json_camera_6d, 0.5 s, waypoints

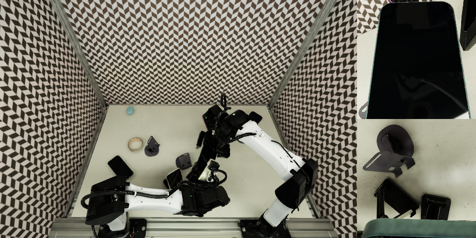R 130 139 776, -27 56 78, 92 40 3, 93. L 107 212 756, 20 -48 85, 91 42 2, 71. Camera 905, 0 -63 -78
{"right": {"position": [0.130, 0.139, 0.776], "rotation": [0.292, -0.727, 0.622, 0.917, 0.398, 0.034], "gripper": 0.093}, "left": {"position": [0.107, 0.212, 0.756], "rotation": [0.373, -0.769, -0.519, 0.905, 0.424, 0.023], "gripper": 0.071}}

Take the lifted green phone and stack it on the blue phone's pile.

{"right": {"position": [0.133, 0.136, 0.772], "rotation": [0.294, -0.726, 0.622, 0.918, 0.395, 0.027], "gripper": 0.094}, "left": {"position": [0.106, 0.208, 0.753], "rotation": [0.356, -0.765, -0.537, 0.915, 0.403, 0.033], "gripper": 0.057}}
